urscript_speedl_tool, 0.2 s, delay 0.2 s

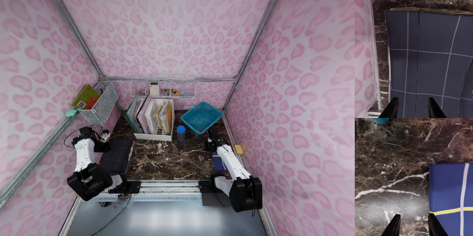R 239 779 364, 7 93 36, 100 -4 -9, 35. L -505 731 329, -8 97 23, 100 8 1, 37. Camera 884, -1 76 64, 100 1 0

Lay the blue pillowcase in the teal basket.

speedl(in_tool([0.021, 0.039, 0.016, -0.04, 0.03, -0.01]), a=5) # right
rq_move(159) # right
speedl(in_tool([0.000, 0.000, 0.000, 0.00, 0.00, 0.00]), a=5) # left
rq_move(152) # left
